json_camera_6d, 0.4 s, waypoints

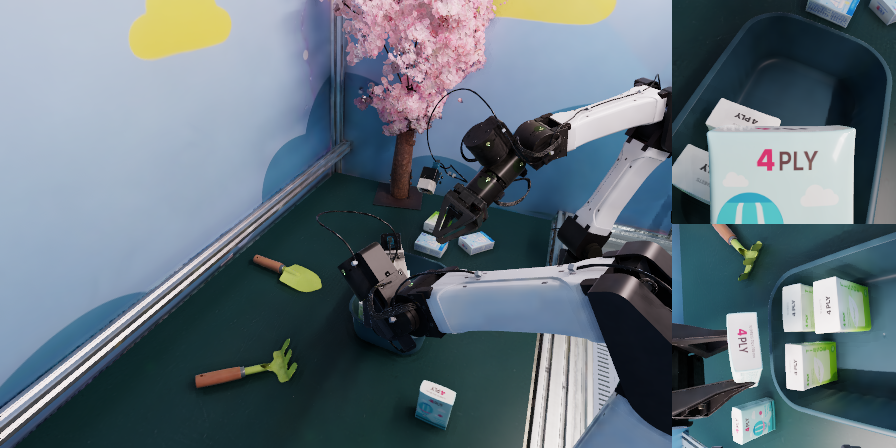R 200 21 785, -67 74 8, 37 24 90, 50. L 109 134 739, 17 4 98, 98 -8 -17, 44. Camera 651, 0 -83 -56
{"right": {"position": [0.200, 0.021, 0.785], "rotation": [-0.646, -0.626, 0.437, 0.371, 0.243, 0.896], "gripper": 0.050}, "left": {"position": [0.109, 0.134, 0.739], "rotation": [-0.069, -0.996, 0.053, 0.982, -0.077, -0.171], "gripper": 0.044}}

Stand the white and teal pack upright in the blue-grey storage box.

{"right": {"position": [0.198, 0.008, 0.775], "rotation": [-0.644, -0.633, 0.429, 0.326, 0.281, 0.903], "gripper": 0.050}, "left": {"position": [0.137, 0.082, 0.767], "rotation": [0.171, -0.967, -0.188, 0.898, 0.232, -0.375], "gripper": 0.042}}
